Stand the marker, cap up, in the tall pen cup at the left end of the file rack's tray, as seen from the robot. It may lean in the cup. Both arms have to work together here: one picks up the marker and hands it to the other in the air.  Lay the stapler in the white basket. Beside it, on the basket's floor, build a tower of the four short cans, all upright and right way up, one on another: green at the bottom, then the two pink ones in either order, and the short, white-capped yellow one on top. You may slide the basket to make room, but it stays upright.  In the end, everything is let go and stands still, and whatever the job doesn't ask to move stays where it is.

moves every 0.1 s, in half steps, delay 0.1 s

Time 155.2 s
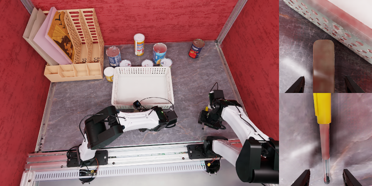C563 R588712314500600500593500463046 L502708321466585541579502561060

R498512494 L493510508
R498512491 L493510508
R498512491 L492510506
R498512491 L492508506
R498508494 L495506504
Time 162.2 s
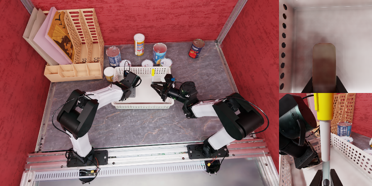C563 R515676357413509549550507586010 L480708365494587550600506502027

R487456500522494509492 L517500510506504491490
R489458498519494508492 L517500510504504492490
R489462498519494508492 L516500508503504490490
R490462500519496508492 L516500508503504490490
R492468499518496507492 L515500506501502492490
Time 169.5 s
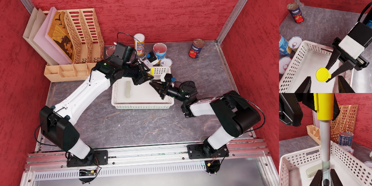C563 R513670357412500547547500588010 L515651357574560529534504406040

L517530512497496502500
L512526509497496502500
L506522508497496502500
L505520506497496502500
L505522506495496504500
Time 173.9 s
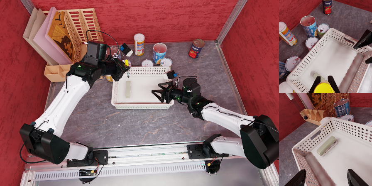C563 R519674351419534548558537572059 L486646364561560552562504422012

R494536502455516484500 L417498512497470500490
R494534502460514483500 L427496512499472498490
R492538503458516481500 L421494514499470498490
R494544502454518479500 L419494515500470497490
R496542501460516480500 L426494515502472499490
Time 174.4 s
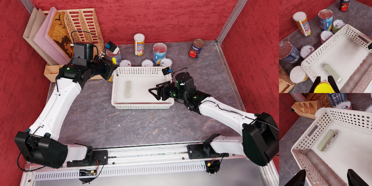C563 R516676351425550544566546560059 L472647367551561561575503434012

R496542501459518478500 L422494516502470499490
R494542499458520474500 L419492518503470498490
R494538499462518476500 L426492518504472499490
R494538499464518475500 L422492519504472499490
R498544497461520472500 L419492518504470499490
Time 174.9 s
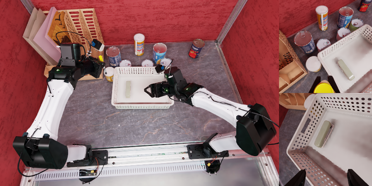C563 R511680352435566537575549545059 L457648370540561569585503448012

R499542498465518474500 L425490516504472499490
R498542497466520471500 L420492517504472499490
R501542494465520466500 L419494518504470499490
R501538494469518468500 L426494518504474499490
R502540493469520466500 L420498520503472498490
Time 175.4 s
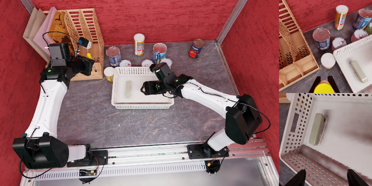C563 R507683353448580529585544530059 L442647374528560575593504463012

R506544491468522461500 L417502522503472498490
R507542492471520464500 L424504522503474498490
R507544490473520460500 L421510524502472499490
R512546486472522456500 L416514525500472497490
R513540488476520461500 L422516523499474498490
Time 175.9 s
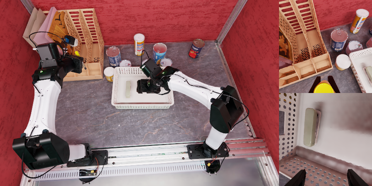C563 R503687354465591521593532517059 L429646376516557580598504478012

R515544484476520458500 L416514525500472497490
R523546478476520451500 L413510527502472499490
R521542482479518456500 L421504524504476499490
R527550472480516457500 L415502526504474499490
R537554462482516459500 L412496529507474500490
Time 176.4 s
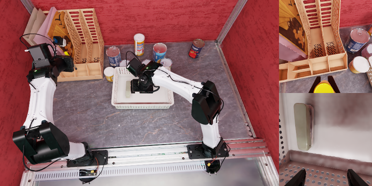C563 R499692353484598514599516507059 L414651379504559581600502494012

R536548468485514464500 L420494527507476500490
R530542463490510473500 L413494527508474501490
R529536458494508479500 L410494527508474501490
R528530461495508484500 L418490527508476501490
R527522460496506485500 L412492529508476501490
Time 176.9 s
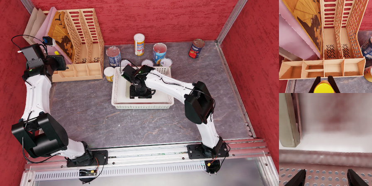C563 R500698347496600509600503503059 L400654382493558581600502508012

R522504463500506493500 L409496528508476501490
R522494469501506494500 L416494525508478501490
R520490467502506496500 L412500523507476502490
R518490467502504496500 L412502523507476502490
R521496464500504493500 L418500524508478501490
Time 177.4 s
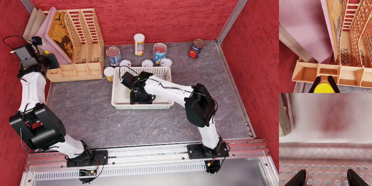C563 R501700341498600508600502501059 L386656386483557581598501520012

R520500460498504491500 L423504520508478501490
R521502462498504491500 L433504518508482501490
R524502462498504491500 L440500517508484501490
R524502465497502492500 L445496516508486504490
R524502475496504491500 L455492514507488502490
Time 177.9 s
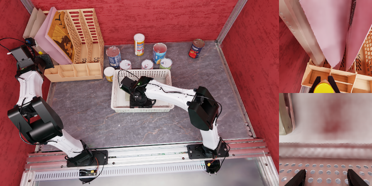C563 R500700335497599510600502501059 L376660388475556579596500529012

R524502475496504491500 L464494512507490502490
R524502472496504491500 L467498510507490502490
R524502469496502491500 L467504510507490502490
R525502466496502491500 L468510507504490502490
R526504468496502491500 L468520504503490500490
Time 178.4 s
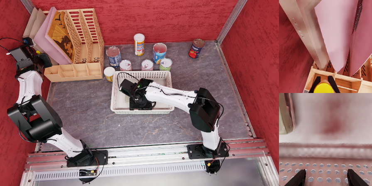C563 R500700333497599510600502501059 L372660389472552580595501532012

R526504471496502491500 L471526502500492500490
R525504476496502491500 L476526501499492498490
R524504479496504491500 L478522501499494498490
R525504484496504491500 L480518500499494498490
R525504484496502491500 L482516499499494498490
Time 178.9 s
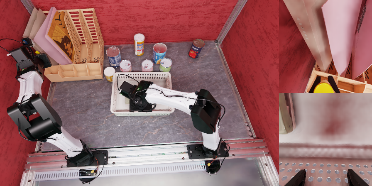C563 R500700331497599510600502501059 L371661390470551581594501534012

R525504484496502491500 L482518499499494498490
R526504485496502491500 L482518499498494497490
R522502486496502491500 L484516499
R517502490497502492500 L492512499
R512500493498500494500
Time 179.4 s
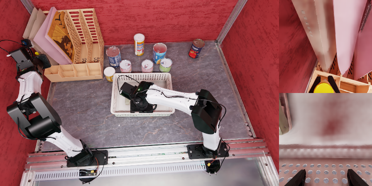C563 R502700329499600509600500500059 L369663390469552579593500536012

R509500496 L500494500
R506500498 L500494500
L500494500
L500494500
L500494500
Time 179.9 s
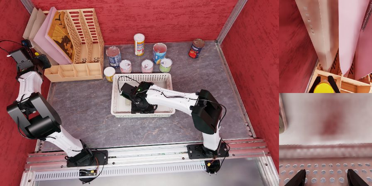C563 R503700328502600508600498500059 L368664390469553579593500536012

L500494500
L500494500
L500494500
L500494500
R500488513 L503502500
R499476526 L503508500
R500458543 L506522501
R496444561 L507534502
R502450573505496506500 L507550502
R514468572506492505500 L507558502
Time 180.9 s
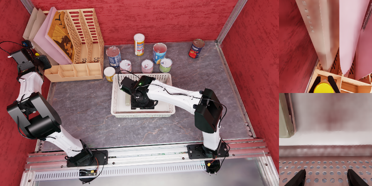C563 R503692333499600510600501500059 L369665390469552579593500536012

R527486572508490504500 L506558505
R530484580513490508500 L505558506
R529478586516490511500 L505550506
R531472592520492513532 L505546506
R532470596524492515532 L506544505
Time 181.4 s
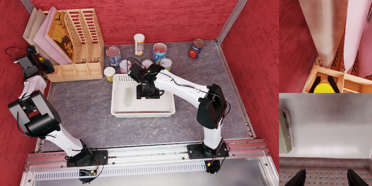C563 R510688346498599512600502503067 L369673389469553579593500537012

R533474598525492514518 L506546505
R520482577522492509500 L506540505
R519484578522492509500 L508542504
R523486585523492508500 L508542504
R532486596526494508500 L508548501
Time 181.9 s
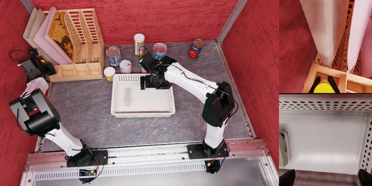C563 R517686358493598521600506506091 L368678390469552579593500537012

R527484582523496508500 L508544501
R525484584526496508500 L510542503
R525486586528494507500 L508540504
R531488599530494507500 L508542504
R525488586525496506500 L508540501
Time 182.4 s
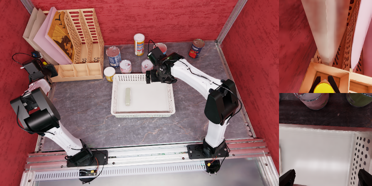C563 R525686370492595529599506508091 L368683390469552580593500537012

R527492590526496505500 L510534500
R527498592527494502500 L510524500
R531508602528494501500 L510520500
R526510585524496502500 L510522500
R527522590524494499500 L510522500
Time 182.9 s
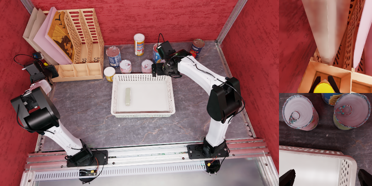C563 R532685383490591539599506510091 L368685390468551580593500537012

R525532586520494497500 L509520498
R524536589520494497500 L504514499
R526534585520496497500 L503506500
R517524570519496498500
R511520562517496500500
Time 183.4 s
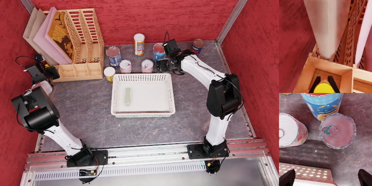C563 R538689393491588546599503513091 L369687390469552579593500537012

R509518558516496501500
R509522556514498499500
R512524553512498499500
R510524547512498499500
R510522547510498500500
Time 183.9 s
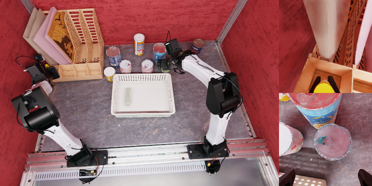C563 R540690398491586550599501515091 L369687390469552579593500537012

R510520547511500502500
R510522547511500502500
R507518542510500500500
R505518536508500501500
R502516533508500501500
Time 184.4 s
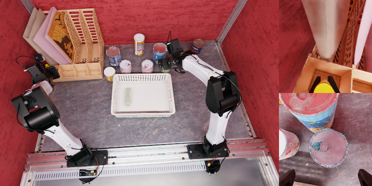C563 R541692400491585552599500516091 L369687390469552579593500537012

R504514532507500502500
R503516530507500502500
R504516529507502502500
R502512526506502501500
R499506518
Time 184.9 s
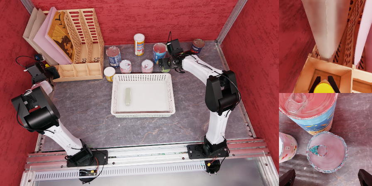C563 R542693403491584554599500516091 L369687390469552579593500537012

R497498510
R498492507
R499490506
R500492503
R498492501
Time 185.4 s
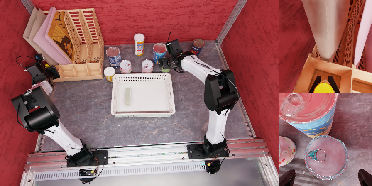C563 R542695404491583555599500516091 L369687390469552579593500537012

R498494501
R498494501
R498494501
R498494501
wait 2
R501502494
R501504494
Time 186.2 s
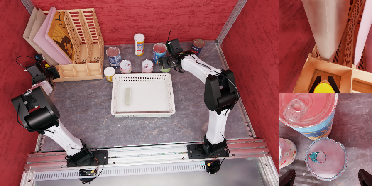C563 R542693405491583556599500516091 L369687390469552579593500537012

R502502496
hold
hold
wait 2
L500500500500500500519
L500500500500500500519
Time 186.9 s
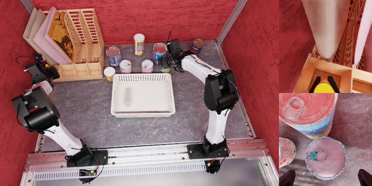C563 R542694405491583555599500516091 L369687390469552579593500537013

L500500500500500500515
hold
R498506501 L501484492
R500510503 L500468483
R499516508 L502442469
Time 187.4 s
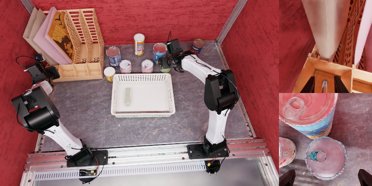C563 R542694405491583555599500516091 L369688390469553579593500537029

R498522511 L502412459
R497526512 L503402460
R496534518 L501402464505498504500
R497540522 L503416468503498500500
R496540525 L533430478495498494500
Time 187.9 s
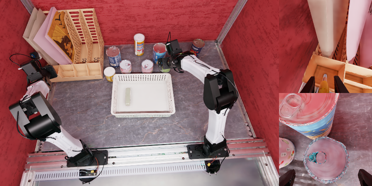C563 R542696405492583555599500516091 L371679385469554578593499537029

R496534525 L556428485493496490500
R497520522 L548430491497496492500
R495514524505498504500 L563436500498500494500
R495512524505498504500 L564448499497500492500
R495518524 L576452501496500491500
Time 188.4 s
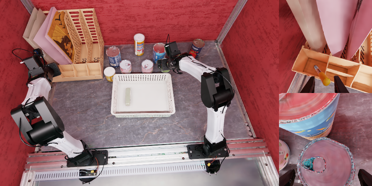C563 R542701407492584554599499516091 L381674383473561574593496537029

R496518521 L561448502
R494518519 L562446503500500497540
R493516520 L562446506500500497540
R492516523 L574448509500500497538
R491514522 L560448507502502499517
